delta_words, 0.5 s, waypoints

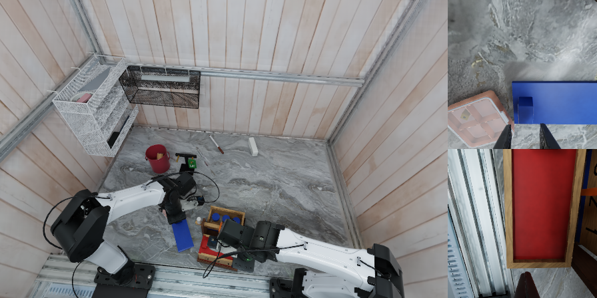R 59 758 176, -19 98 9, 22 -4 97, 0. L -170 828 333, 0 100 2, 37 2 -93, 27. Camera 880, 1 77 64, 100 -2 0

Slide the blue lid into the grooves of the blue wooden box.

R right 0 tipaway 0 L left 1 down 22 near 2 tipnear 1 tipleft 1 close 1
